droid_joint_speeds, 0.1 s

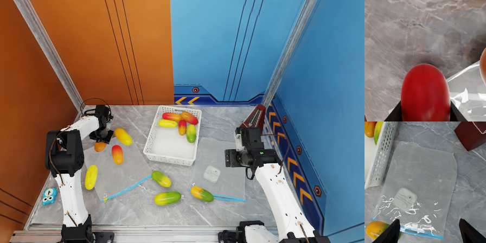R joints 3 64 57 -53 1 0, 274 -289 186, 51 2 -86, 5 -100 1, 79. L joints 1 126 94 -45 -16 14, 469 364 32, 23 27 -93, -15 -94 -31, 52. Camera -136 -58 890, 65 -1 -76, 0 -100 1

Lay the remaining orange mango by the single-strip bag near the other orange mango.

[0.00, 0.00, 0.00, 0.00, 0.00, 0.00, 0.15, 0.00, -0.01, -0.02, 0.03, 0.00, 0.00, 0.09]
